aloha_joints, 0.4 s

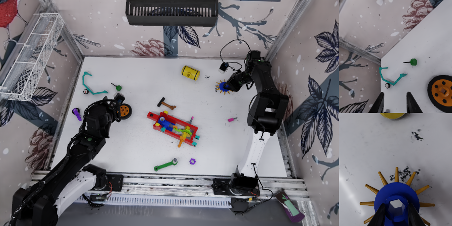R joints -7 130 112 -60 -25 -59, 496 -294 76, 26 41 -87, 82 -58 -3, 30. L joints -18 51 26 4 -23 39, 319 270 192, 94 12 -31, -14 -69 -70, 28. Camera -100 -22 908, 45 3 -89, 4 -100 -1
[-0.317, 0.883, 0.454, 0.076, -0.406, 0.673, 0.30, -0.123, 2.268, 1.962, -1.044, -0.445, -1.031, 0.32]

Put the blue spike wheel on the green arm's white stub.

[-0.317, 0.883, 0.454, 0.076, -0.406, 0.673, 0.30, -0.036, 1.927, 1.703, -1.055, -0.429, -0.924, 0.00]
